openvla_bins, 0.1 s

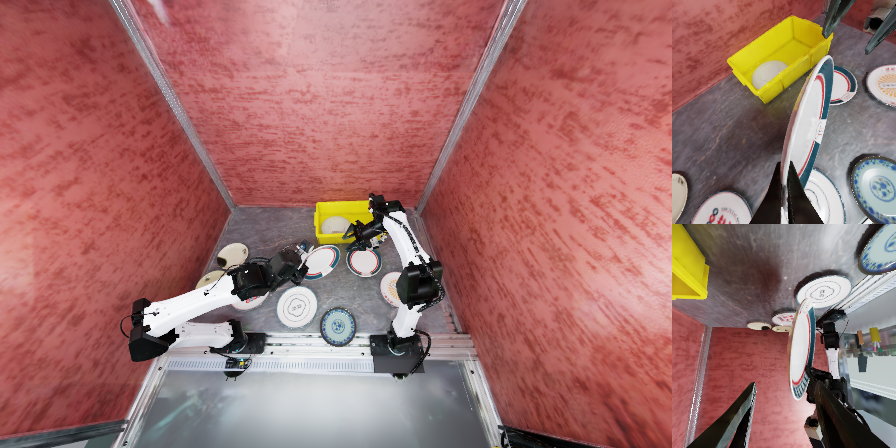R 41 76 783, -77 48 42, 14 77 -62, 51. L -120 139 739, 34 -13 93, 79 57 -21, 6. Camera 924, 1 -63 -78

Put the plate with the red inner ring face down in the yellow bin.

122 132 130 127 128 127 145 128 128 128 128 128 128 0
